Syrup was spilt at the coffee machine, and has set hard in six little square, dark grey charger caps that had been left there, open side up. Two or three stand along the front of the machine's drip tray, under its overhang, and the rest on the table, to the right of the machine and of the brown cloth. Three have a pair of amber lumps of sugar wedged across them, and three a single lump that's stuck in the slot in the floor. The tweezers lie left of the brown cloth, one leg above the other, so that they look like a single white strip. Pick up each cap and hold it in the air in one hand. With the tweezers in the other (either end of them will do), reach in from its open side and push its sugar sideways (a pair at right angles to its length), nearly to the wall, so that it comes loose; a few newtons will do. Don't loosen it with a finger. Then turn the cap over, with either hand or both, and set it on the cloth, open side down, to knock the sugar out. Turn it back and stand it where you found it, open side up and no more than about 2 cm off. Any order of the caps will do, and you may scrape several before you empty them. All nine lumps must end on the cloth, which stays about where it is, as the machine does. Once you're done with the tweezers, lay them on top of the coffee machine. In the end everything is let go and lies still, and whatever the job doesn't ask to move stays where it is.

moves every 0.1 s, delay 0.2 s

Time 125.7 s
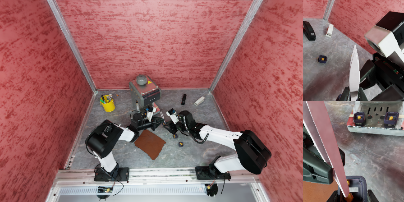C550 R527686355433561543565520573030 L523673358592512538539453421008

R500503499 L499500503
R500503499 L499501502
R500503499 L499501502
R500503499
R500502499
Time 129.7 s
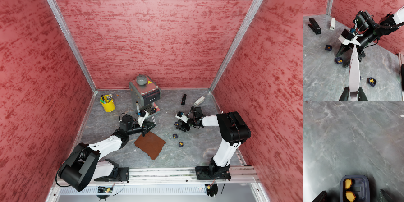C550 R555711369435571526538500593057 L508669347590522538543465417008

R509462507501506500500
R509472516501512500500
R513489528499524500500
R518498539498534499500
R520500546500537499500
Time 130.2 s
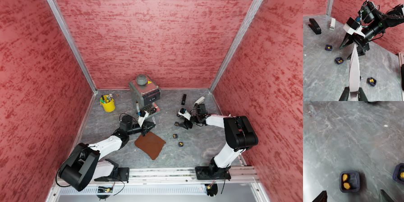C550 R558702371436570531543500590057 L508669347590522538543465417008

R519502545501536499500
R516503537501529499500
R512499530502523499500
R507495522502515499500
R504493517503510499500
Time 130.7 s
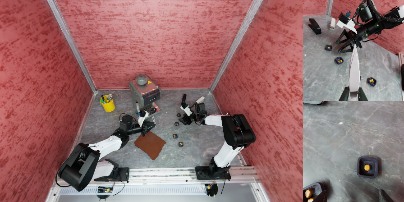C550 R563704382451572549572503569057 L508669347590522538543465417008

R502492514503506498500
R501492512503504498500
R500492512504503498500
R500493511503503499500
R500494509503503499500
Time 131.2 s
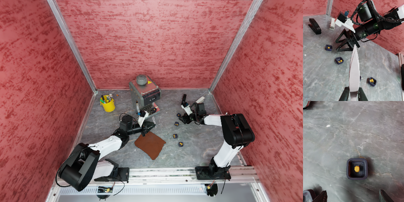C550 R565704385455573552578503563057 L508669347590522538543465417008

R501496506
R501498503
hold
hold
hold
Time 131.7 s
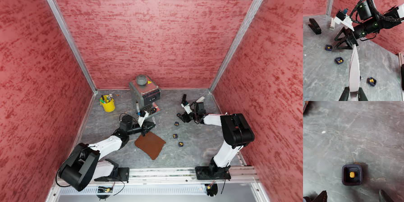C550 R565703387458572555579500561057 L508669347590522538543465417008

hold
R497503506502501500500
R494506513503502501500
R492512514503501501500
R492516513
R494516507500500500500
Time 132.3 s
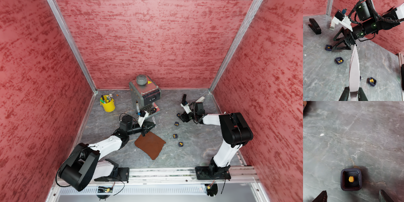C550 R563705389458571557580500560057 L508669347590522538543465417008

R495516503499499499500
R497509502
R499505501
hold
hold
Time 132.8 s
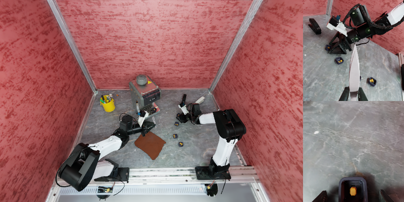C550 R561711390458572555580500561057 L508669347590522538543465417008

hold
hold
R500501500499500500464
R500501500499500500464
R500501500499500500480
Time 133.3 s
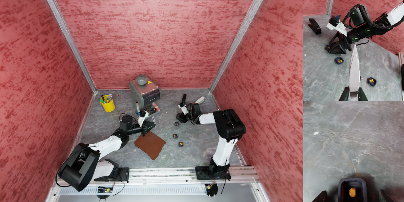C550 R561711391458571556580500561057 L508669347590522538543465417008

R500502498499500500492
R500502498499500500492
R500502498499500500492
R500493498
R500483498
R493470491499499501490
R486457485500498503490
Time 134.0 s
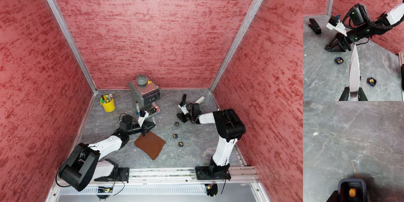C550 R561711391458571556580500561030 L508669347590522538543465417008

R469455469500495506490
R456461455499493509490
R446473440496491510490
R444482432494491511490
R445481435494491512490 L503501493
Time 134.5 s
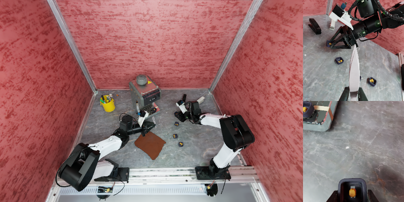C550 R551697382451569554575502566030 L508669347590522538543465417008

R448478439495493513490 L505502485499500501492
R457479450496495512490 L511505485
R464481458496497510490 L516506487499501502492
R477485473498500507490 L515509499
R487488483499501506490 L512508508
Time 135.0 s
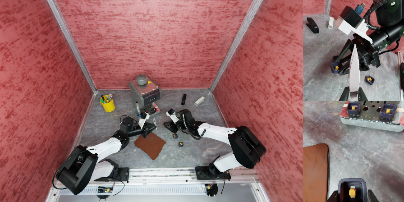C550 R528690356435565539562516577030 L510670343590523537543466416008

R496492492500503504490 L508503510
R501494497501503503490 L507493507501499497492
R502494500501502503490 L506486505503500496492
R502493500502501503490 L506486504503500496492
R501493499502501502490 L506487503503501497492
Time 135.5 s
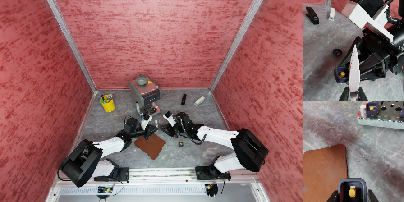C550 R523688350432564537561521577030 L512676344589528537546465418008

R501493499502501502490 L506487503502501497492
R501494500502501502490 L505489502502501497492
R501496500 L503494501
hold
hold
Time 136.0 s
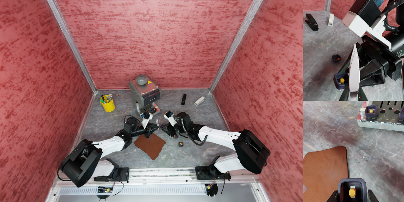C550 R523687350431562538561521576030 L513672345589524538544466417008

L501502499
hold
hold
hold
hold
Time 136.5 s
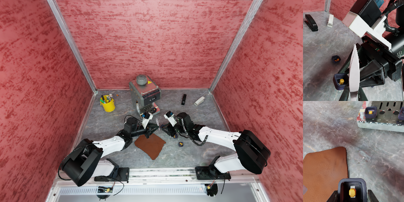C550 R523687350431562539562521576030 L513672345589524538544465417008

hold
L502497503
L505493506
L509492512
L511495515
L512503515
L513508514498500502492
L511510511
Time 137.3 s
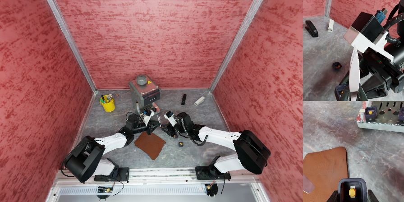C550 R523687350431562539562521576030 L516669349590522538544466416008

L510510510
L507510508
L506511506
L504510505
L502510503
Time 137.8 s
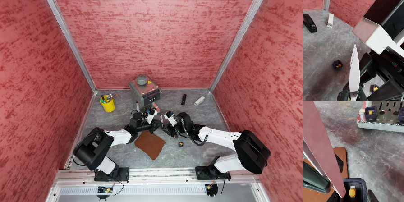C550 R523687350431562539562521576030 L521675352590526535543464417008

L500511502
L498512501
L497513500
L496512500
L496510500
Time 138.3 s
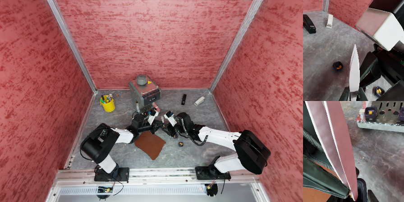C550 R523687350431562539562521576030 L522677353590523536542466416008

L496508500
L496508499
L496508499498498501492
L496509499498498502492
L495509499498498502492
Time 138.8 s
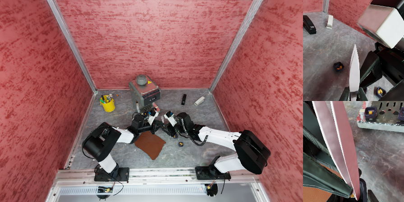C550 R523687350431562539562521576030 L523678354591522536542466416008

L496509499498498502492
L497506499
L498505500
L498504500
L499504500
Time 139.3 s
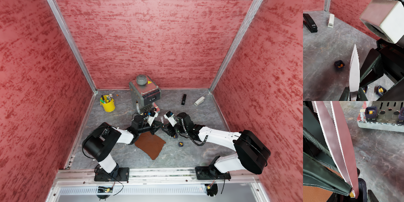C550 R523687350431562539561521576030 L522679353590523537543466416008

L499504500
L499504500
L499504500
L499504500
L499504500
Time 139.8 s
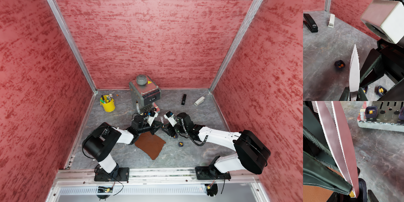C550 R523687350431562539561521576030 L522679353590523537543466417008

L499504500
L499503500
L499503500
L499503500
L499503499
L500503499
L500502499
L499502500
L499502500
R499498501
R499498501
R499498501
R499498501
R499498501
R499498501
R501498503 L500501500
R502499504 L500500500
R504499506501502501490
R507498509501503501490 L501498500
R509499511501504501490 L501497500
R510498513501504501490 L501496500
R511498513501505500490 L500496501
R511498514502506500490 L500496500
R510499514502506499490 L501496499
